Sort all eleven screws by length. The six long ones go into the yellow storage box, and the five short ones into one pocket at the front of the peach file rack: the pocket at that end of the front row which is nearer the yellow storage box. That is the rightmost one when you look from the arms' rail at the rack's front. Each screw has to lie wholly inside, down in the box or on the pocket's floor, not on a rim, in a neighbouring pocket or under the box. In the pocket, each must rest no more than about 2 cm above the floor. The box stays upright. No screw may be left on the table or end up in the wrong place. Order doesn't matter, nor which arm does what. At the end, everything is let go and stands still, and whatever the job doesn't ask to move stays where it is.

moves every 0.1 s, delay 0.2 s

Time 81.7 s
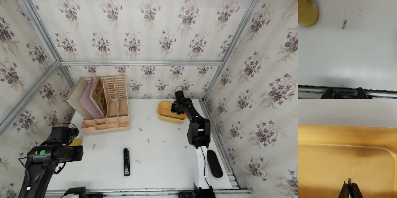C548 R557715409501592540598507483003 L413674309496594533600501509028

R498516501499497503510
R498514501499497503505
R498514501499498503500
R498514500499498503500
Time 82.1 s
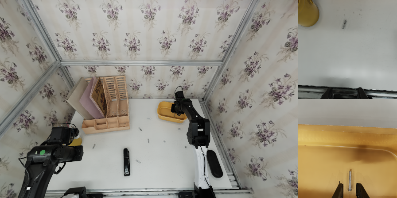C548 R557716410500592540598507483014 L413674309496594533600501509028

R499513500499498503500
R499509500
R499503501
hold
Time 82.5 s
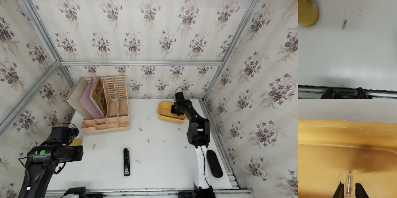C548 R557720409498592539598509485013 L413674309496594533600501509028

R499498501
R499498500
R500498500
hold
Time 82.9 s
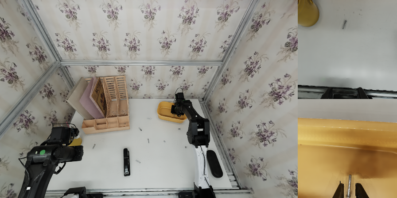C548 R557720410497592539598510485013 L413674309496594533600501509028

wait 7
R499490499
R498482497
R493471491498499499500
R489458488
R482450483499498499500
R476447476499497498500
R472449473499496497515
